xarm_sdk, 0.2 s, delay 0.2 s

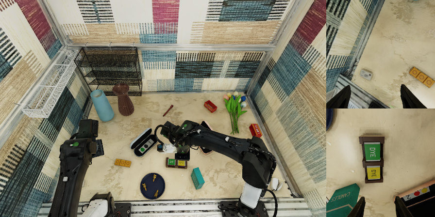R 224 -36 105, 9 -4 -100, 99 -10 9, 44. L 201 385 210, 33 44 -83, 41 -87 -29, 71. Camera -108 54 875, 63 0 -77, -1 -100 -1
right.set_servo_cartesian([224.3, -36.2, 105.3, 174.9, 2.0, 84.2])
right.set_gripper_position(408)
left.set_servo_cartesian([201.1, 385.2, 209.7, -160.6, -27.9, 15.7])
left.set_gripper_position(656)

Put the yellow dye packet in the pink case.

right.set_servo_cartesian([215.0, -33.9, 90.5, 175.6, 4.6, 84.7])
right.set_gripper_position(401)
left.set_servo_cartesian([205.3, 383.4, 206.8, -161.7, -28.2, 15.8])
left.set_gripper_position(660)
